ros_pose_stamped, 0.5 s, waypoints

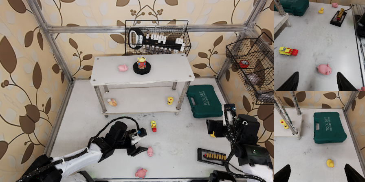R 241 -323 221, 82 -1 -57, -1 -100 0, 93. L 187 28 113, 20 -82 -54, -97 -23 0, 65. Camera -117 51 882, 64 1 -77, -1 -100 -2
right_pose: {position: {x: 0.2412, y: -0.3232, z: 0.2210}, orientation: {x: 0.887, y: -0.002, z: 0.463, w: 0.003}}
right_gripper: {position: 0.0932}
left_pose: {position: {x: 0.1870, y: 0.0279, z: 0.1127}, orientation: {x: 0.689, y: -0.544, z: 0.377, w: 0.296}}
left_gripper: {position: 0.0650}

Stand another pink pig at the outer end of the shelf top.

right_pose: {position: {x: 0.2412, y: -0.3230, z: 0.2207}, orientation: {x: 0.887, y: -0.002, z: 0.462, w: 0.003}}
left_pose: {position: {x: 0.1722, y: 0.0176, z: 0.0719}, orientation: {x: 0.664, y: -0.576, z: 0.355, w: 0.317}}
left_gripper: {position: 0.0654}
